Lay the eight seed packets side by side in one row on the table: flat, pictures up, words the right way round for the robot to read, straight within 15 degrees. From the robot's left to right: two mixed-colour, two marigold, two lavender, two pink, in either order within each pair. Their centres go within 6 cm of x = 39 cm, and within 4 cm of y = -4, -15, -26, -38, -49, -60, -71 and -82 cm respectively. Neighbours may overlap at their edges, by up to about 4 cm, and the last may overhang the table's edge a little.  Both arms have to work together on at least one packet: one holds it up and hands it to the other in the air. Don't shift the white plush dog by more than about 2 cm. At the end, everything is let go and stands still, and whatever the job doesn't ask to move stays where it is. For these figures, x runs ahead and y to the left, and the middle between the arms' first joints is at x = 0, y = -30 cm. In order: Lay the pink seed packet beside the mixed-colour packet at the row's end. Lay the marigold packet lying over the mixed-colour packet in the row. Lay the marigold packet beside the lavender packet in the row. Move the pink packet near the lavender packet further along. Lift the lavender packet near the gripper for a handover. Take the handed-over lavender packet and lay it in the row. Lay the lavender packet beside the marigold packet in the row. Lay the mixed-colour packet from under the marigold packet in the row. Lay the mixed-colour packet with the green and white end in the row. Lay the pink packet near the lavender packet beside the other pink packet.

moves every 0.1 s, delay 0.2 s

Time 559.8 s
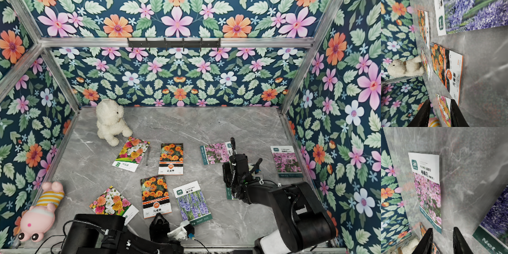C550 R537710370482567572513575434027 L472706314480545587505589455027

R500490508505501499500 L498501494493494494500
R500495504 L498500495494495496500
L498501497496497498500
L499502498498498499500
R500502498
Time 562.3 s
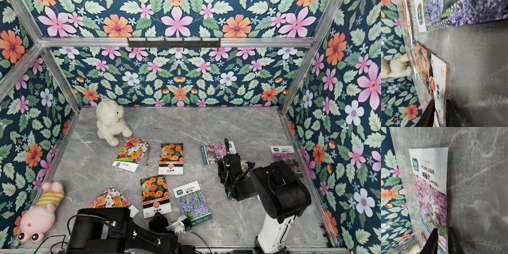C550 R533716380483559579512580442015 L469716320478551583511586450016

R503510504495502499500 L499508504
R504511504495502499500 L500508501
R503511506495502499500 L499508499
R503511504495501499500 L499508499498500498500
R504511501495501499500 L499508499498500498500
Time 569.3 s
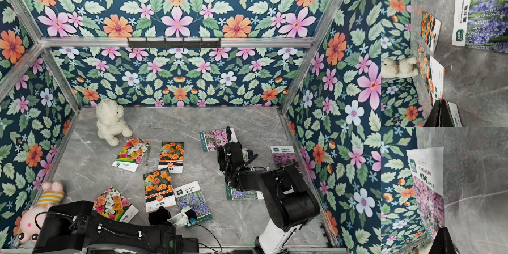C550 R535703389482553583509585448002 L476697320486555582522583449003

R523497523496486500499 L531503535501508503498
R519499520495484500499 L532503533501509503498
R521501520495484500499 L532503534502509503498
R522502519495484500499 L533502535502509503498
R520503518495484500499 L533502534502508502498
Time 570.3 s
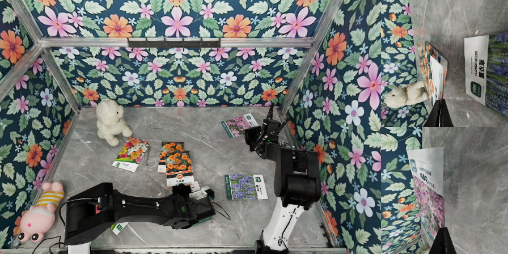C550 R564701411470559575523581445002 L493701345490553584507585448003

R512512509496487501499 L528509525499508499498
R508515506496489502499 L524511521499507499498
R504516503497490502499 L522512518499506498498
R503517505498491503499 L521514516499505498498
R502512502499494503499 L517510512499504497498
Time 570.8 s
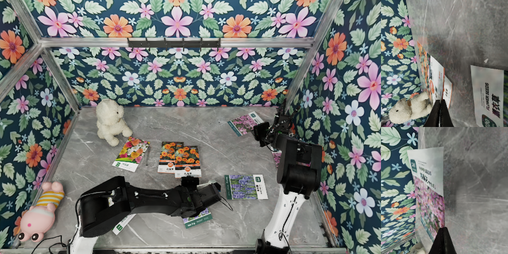C550 R573707417464563569530578445002 L500705355493553585499585447003

R500509500500495503499 L514509509499504496498
R497506500500496503499 L512508507500503495498
R497507501501496503499 L511510507500503495498
R498509501501496503499 L509512507499502496498
R498508502501497503499 L508513506499502497498
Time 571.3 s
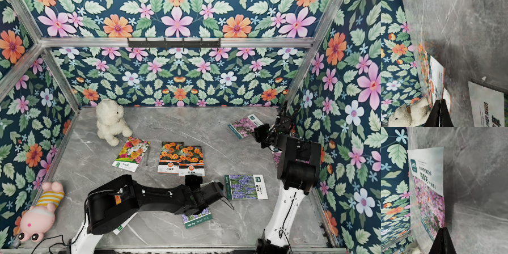C550 R574712417462564566531577444002 L502708357495552585498585447003

R499506503502497502499 L507512506499502497498
R499505504503497502499 L508512506499502497498
R499503504503497502499 L507509505499502496498
R499501503503498502499 L507507505499502496498
R499498503502498503499 L507504504499502496498
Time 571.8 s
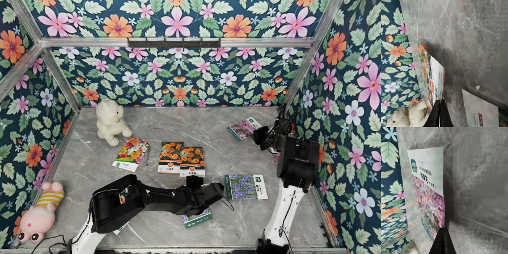C550 R573716417461565565532576443002 L503712357495553585497585447003

R499498502502498503499 L506504504499502496498
R499499501502498503499 L505505503499501497498
R499498501502498503499 L505505503499501497498
R499499501502498502499 L504505503
R498499501 L503503502
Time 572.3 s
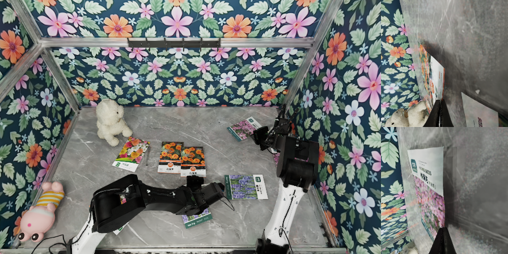C550 R574715418461564566532577445002 L504712358496553585498585447003

R498499501 L502500501
hold
hold
hold
hold
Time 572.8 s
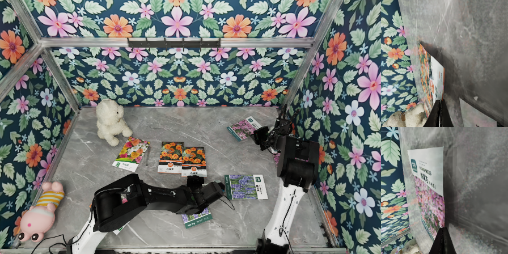C550 R573715418459562566531578446002 L505713359498553585499585447003

R500499501500500500514 L500499500500500500514
R500500501500500500514 L500500500500500500513
R500500500500500500511 L500500500500500500510
R500500500
hold
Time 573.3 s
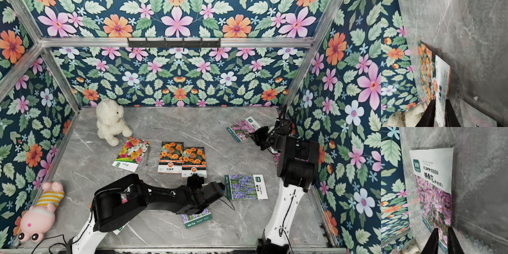C550 R573715418459562566531578446014 L505713359498553585499585447014

hold
R502494497500499499500 L500490493500499498500
R504489493501498498500 L500480487500497495500
R506482490501498497500 L500468483500498494500
R507475487501498497500 L502455482500499493500
R506467485502499497500 L508456484501507493500
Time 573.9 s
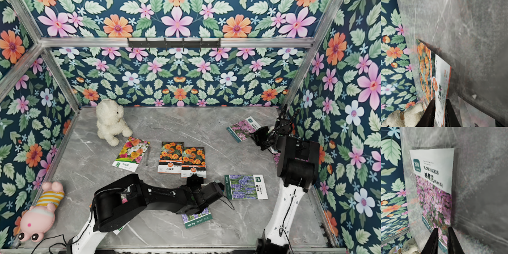C550 R574715417459563566533578447014 L504711357497555584501584445014

R504460484503499497500 L511467487500514495500
R502462477502502498500 L513483489499521498500
R501467472501505499500 L516495489498526501500
R501473465500509501500 L521497490498529500500
R504475465500512501500 L525492490499530499500
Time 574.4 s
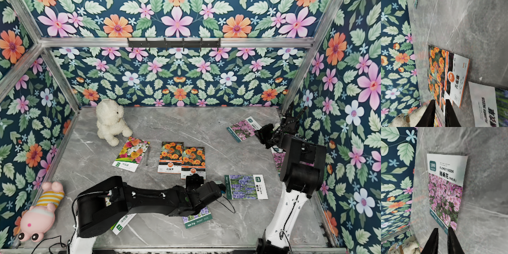C550 R576704411461562568535579449014 L507705352514557581492582444014

R507475466501516501500 L525488493500530497500
R509473467502518500500 L526486493501531496500
R510473467503520500500 L526487491501532497500
R510473466503521501500 L526487490501532497500
R511475466504521501500 L526487489501533497500
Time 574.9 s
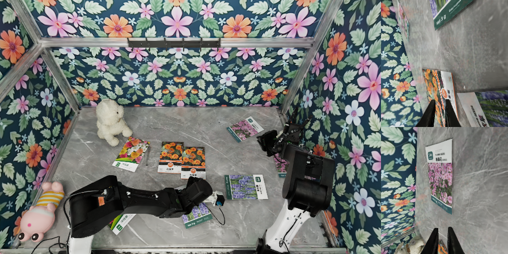C550 R576697397470561573525579444014 L513707350538560570471580447014

R511476466503521501500 L525486488501533497500
R512477465503522501500 L523487487501533497500
R512478465503522501500 L523487485501533497500
R512480463503522501500 L523489484501533498500
R511482463502522501500 L523490484501534498500
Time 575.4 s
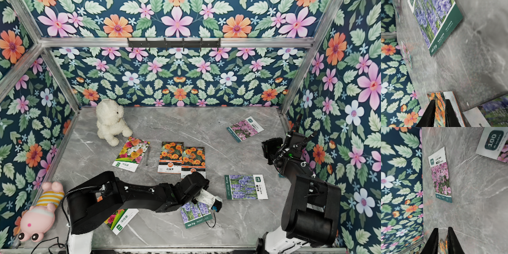C550 R577689385484559579514581443014 L519707349557562554455579457014

R510485461501522502500 L525490485501534498500
R510488460500522502500 L525492485501534498500
R508497469498517502500 L519498486500525500500
R506500470497516502500 L514503483499524501500
R505503472497515502500 L512505483498523502500
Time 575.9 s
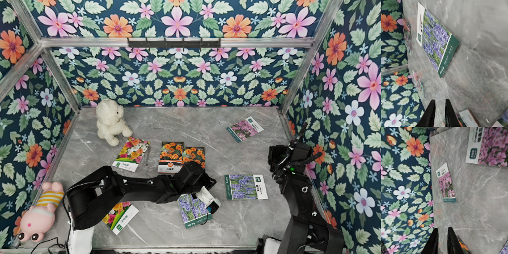C550 R580680373501553585501585447014 L526704347573560532445580476014

R504503469497514502500 L512503486498522502500
R504502476498512502500 L508502489498516501500
R505503479497511502500 L506502488498515501500
R504506480497510502500 L505504488498514501500
R503507480497509501500 L506503490498513501500
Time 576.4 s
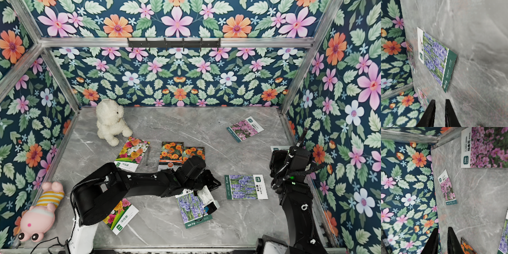C550 R581677366511552584493585448014 L529705344577561516439579489014

R503505481498508501500 L505502491498511501500
R503505482498508501500 L504502491498511501500
R503506482497508501500 L504502491497510501500
R503506482497508500500 L504503491497510501500
R503507484497507500500 L503503492497509501500
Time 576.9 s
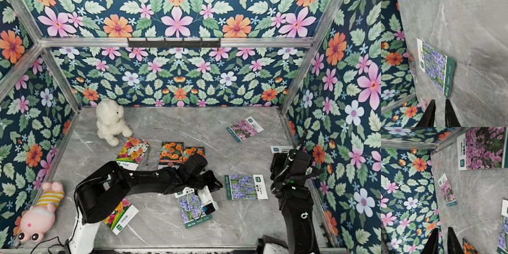C550 R582675363514552584490585449014 L531706343578562509438578495014

R503508487497506500500 L502502492497507501500
R503509490497505501500 L501502493497505500500
R502510491498505501500 L501502493497504500500
R502509492498504500500 L501501494497503500500
R502508492498504500500 L500502494497503500500
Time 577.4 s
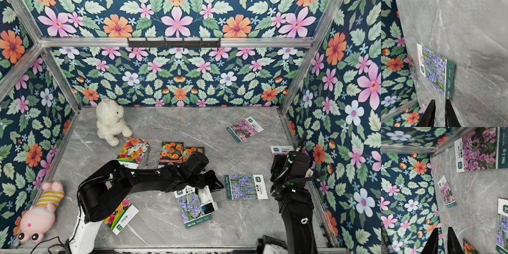C550 R582675361517553583488585449014 L531706343578563505437578498014

R502505494499503500500 L500501495498502500500
R502502496 L500500497
R501502498
hold
hold
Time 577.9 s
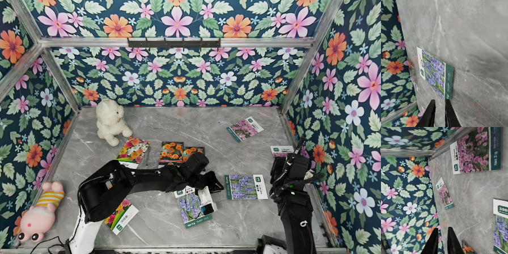C550 R582677359520554582486584448014 L531706341578563502437578498014

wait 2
L502513500
L504526500
L504525500
L504524499
L504518499
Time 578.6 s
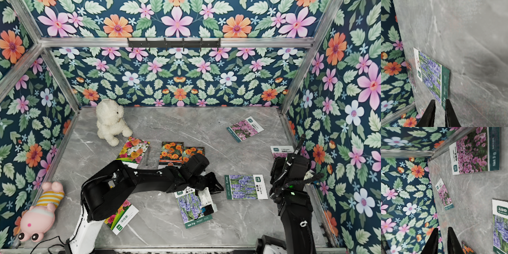C550 R582677359520554582486584448014 L532713341577564501436577497014

L505515499
L504517498
L504513498
L504509498
L506509498
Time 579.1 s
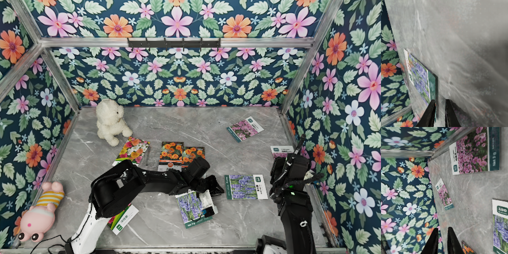C550 R582677359520554582486584448014 L534717343579562502438579499014

L509510498499498502500
L510510497499498502500
L506510495499498503500
L504510495498497503500
L505510495498497504500
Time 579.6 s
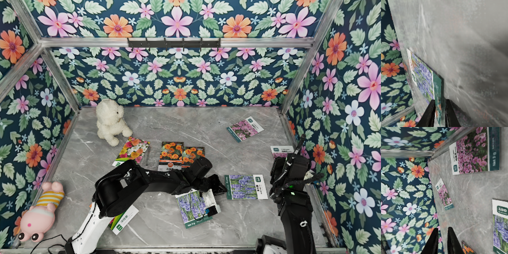C550 R582677359520554582486584448014 L537717343580560502440580499014

L507510496499497504500
L507510496499498504500
L503510496499498503500
L500510496499498503500
L498510496499498503500
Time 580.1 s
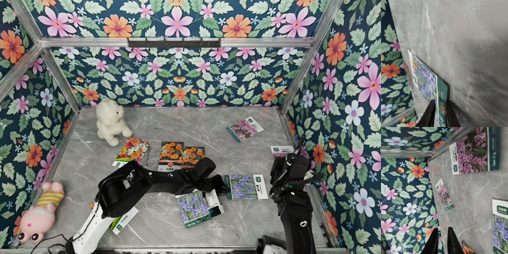C550 R582677359520554582486584448014 L540717343580560502440580499014

L498510496499498503500
L498510496499498503500
L498510496499498503500
L498510496499498503500
L498510496499498503500
L497510497499499503500
L496510497499499503500
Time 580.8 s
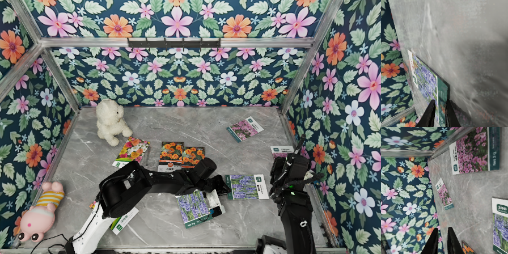C550 R582677359519554582486584448014 L540717343580560504440580498014

L495510497498500503500
L495509497498500503500
L495509497498500503500
L495509497498500503486
L495509497498500503486
L497505498
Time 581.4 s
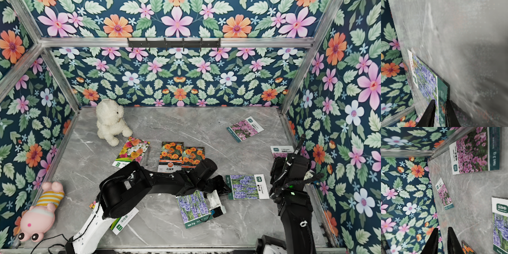C550 R582677359519554582486584448014 L540718343579561504439579498004

L497504498
L497504498
L497504498
L499489500500500500498
L501475501501500498498
L503464502502500497498
L503450505503499495498
L505436509505498493498
L508433511506498490498
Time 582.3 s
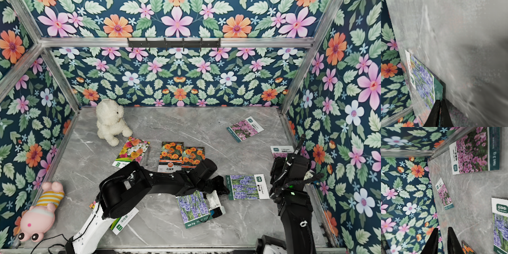C550 R582677359519554582486584448014 L539717342577563503437577496003

L503423518508494488498
L507425519509495486498
L510430518509496485498
L505427520510493485498
L505435519509494486498
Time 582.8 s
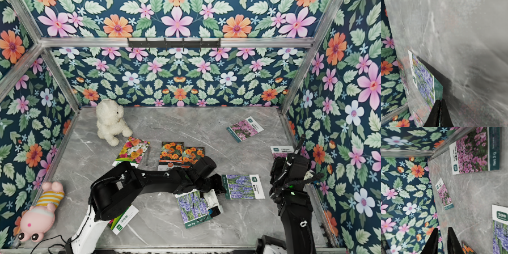C550 R582677359519554582486584448014 L536711342574567505434574493003

R488500499502494499500 L494431524509490486498
R488500499502494499500 L500432525509491485498
R477500498505489499500 L489433529509487486498
R477496500506489499500 L490434530509487486498
R471495500508486499500 L481434532508484487498
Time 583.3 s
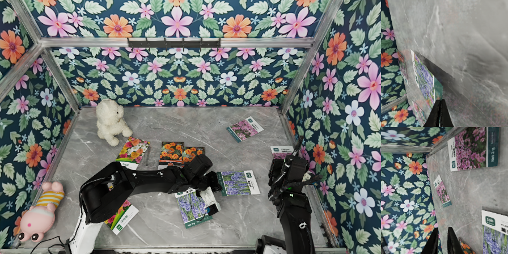C550 R579679358515554583489584447014 L530708344572569511433573487003

R469494501509484499500 L478432535508482488498
R477493501508488499500 L487436531509486487498
R479493501507489499500 L489438528509487487498
R476491502508487500500 L485441528508486488498
R469494501509484500500 L475441531507482489498
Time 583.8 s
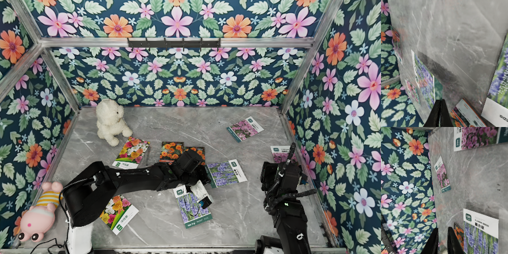C550 R569679357501547588499588453014 L518703349566571524434570473003

R468495500509483500500 L474438533508482488498
R462493500511481501500 L487439529509486487498
R458491500513478502500 L500445522510492487498
R455490499513477502500 L509450518510496487498
R459489499513479502500 L511451516511498487498
